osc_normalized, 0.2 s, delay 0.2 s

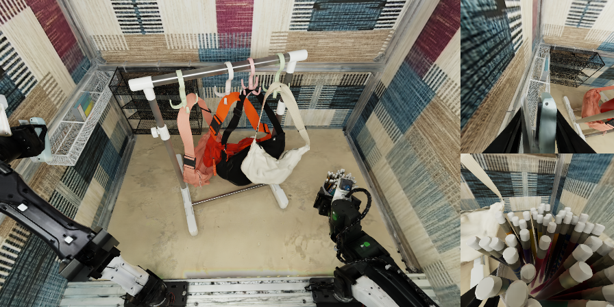R 267 -309 176, 90 -29 -31, -29 -96 5, 84. L 297 541 484, 92 10 -37, 12 -99 4, 42. Camera -110 55 881, 62 0 -78, -2 -100 -1

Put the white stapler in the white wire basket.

[0.059, -0.109, -0.022, 0.003, -0.002, -0.122, -0.72, 0.155, -0.014, -0.033, 0.040, 0.012, -0.010, 0.20]
